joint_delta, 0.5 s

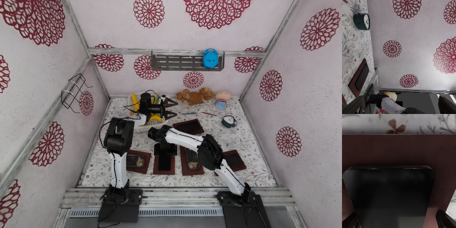R joints 58 139 118 -73 -2 58, 236 86 22, -4 -4 -100, 1 -100 4, 90. L joints -13 118 77 37 76 -88, 429 37 237, 0 -100 -1, 3 -1 100, 92. Camera -135 67 876, 64 -1 -77, 1 -100 2

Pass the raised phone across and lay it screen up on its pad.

R500433493517492499501 L500500500500500500501
